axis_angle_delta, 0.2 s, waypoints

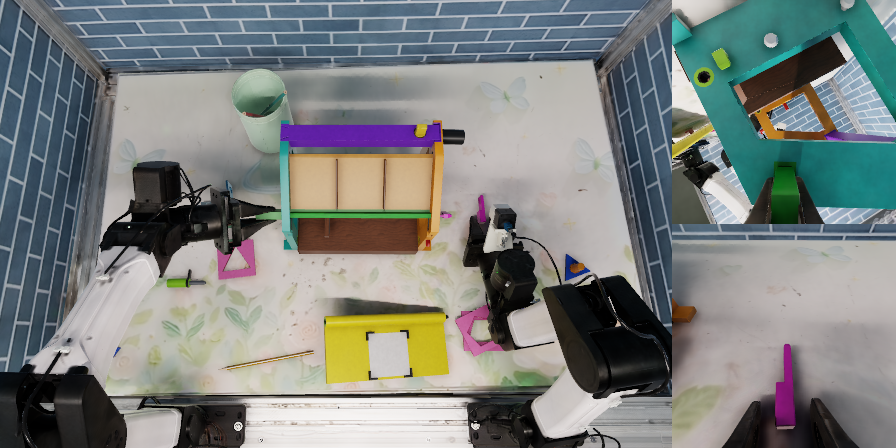R 383 -270 12, 90 0 -43, 1 -100 1, 35. L 362 150 161, 24 -86 -46, 88 -1 48, 14. Camera 154 18 868, 26 2 -97, -1 -100 -2

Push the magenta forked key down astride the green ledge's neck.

right position: 0.1 -0.1 0.2; rotation: 0.18 -0.98 0.06 0.8; gripper: 3.6
left rotation: 0.66 -0.56 -0.51 0.6; gripper: 0.9
